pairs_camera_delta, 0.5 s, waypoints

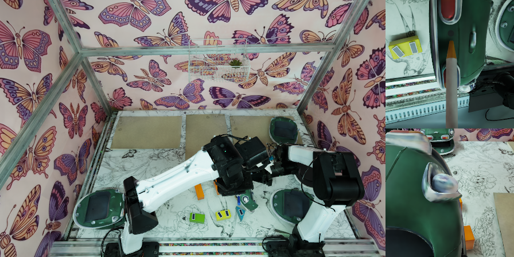R 215 191 812, -97 22 12, -10 -76 64, 20. L 147 204 649, 31 62 72, 95 -21 -23, 7. Camera 883, -2 -63 -77

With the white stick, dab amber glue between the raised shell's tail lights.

R: position x=-1 y=-3 z=-2 rotation rx=-0.6 ry=-0.4 rz=+1.1 grip=-20 | L: position x=-16 y=-41 z=-16 rotation rx=+13.2 ry=+0.7 rz=-6.8 grip=-7
